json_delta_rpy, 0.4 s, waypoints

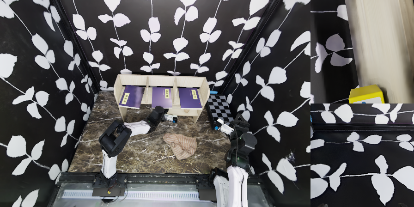R 268 -408 293, 94 -33 -1, 1 -1 100, 69. L 437 -34 150, 82 -45 -35, -30 18 -94, 44. Camera -113 52 893, 63 -1 -78, 1 -100 2

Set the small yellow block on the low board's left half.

{"right": {"position": {"x": 0.1, "y": 0.0, "z": 0.1}, "rotation": {"roll": -0.1, "pitch": -0.1, "yaw": 0.0}, "grip": 0.75}, "left": {"position": {"x": -58.8, "y": 31.2, "z": 3.3}, "rotation": {"roll": 1.4, "pitch": 3.4, "yaw": 0.4}, "grip": 0.48}}
